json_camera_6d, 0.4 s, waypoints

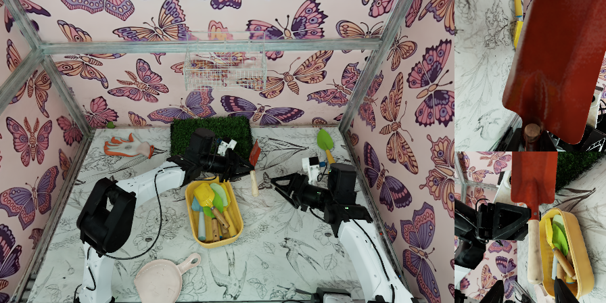R 145 99 779, -77 -19 61, 41 59 70, 44. L 71 57 857, 95 16 27, 31 -63 -71, 16. Camera 888, 0 -63 -78
{"right": {"position": [0.145, 0.099, 0.779], "rotation": [0.489, -0.788, 0.374, 0.407, 0.586, 0.701], "gripper": 0.044}, "left": {"position": [0.071, 0.057, 0.857], "rotation": [-0.060, -0.756, 0.651, 0.309, -0.634, -0.708], "gripper": 0.016}}

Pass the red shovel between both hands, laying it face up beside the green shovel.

{"right": {"position": [0.145, 0.098, 0.779], "rotation": [0.483, -0.791, 0.376, 0.402, 0.581, 0.708], "gripper": 0.044}, "left": {"position": [0.074, 0.052, 0.855], "rotation": [-0.039, -0.774, 0.632, 0.284, -0.615, -0.736], "gripper": 0.000}}
